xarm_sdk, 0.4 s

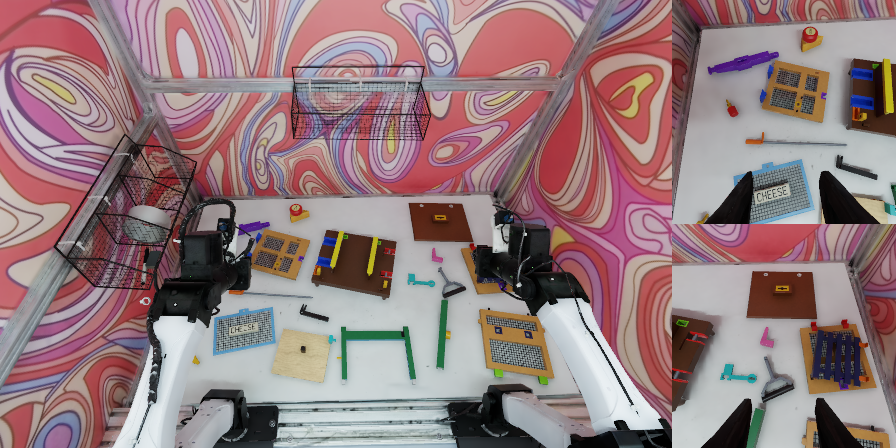R 321 -309 240, 74 -4 -67, -4 -100 1, 46. L 287 290 260, 70 -2 -71, -4 -100 -1, 46. Camera -119 63 905, 63 -1 -77, -2 -100 -1
right.set_servo_cartesian([320.6, -308.8, 240.3, 178.9, -48.0, -1.8])
right.set_gripper_position(424)
left.set_servo_cartesian([287.3, 290.0, 259.5, -179.0, -44.5, -2.9])
left.set_gripper_position(422)

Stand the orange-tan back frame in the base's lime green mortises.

right.set_servo_cartesian([291.6, -306.3, 253.6, 179.4, -44.6, -0.5])
right.set_gripper_position(417)
left.set_servo_cartesian([281.9, 287.7, 261.1, -179.6, -43.3, -3.3])
left.set_gripper_position(417)
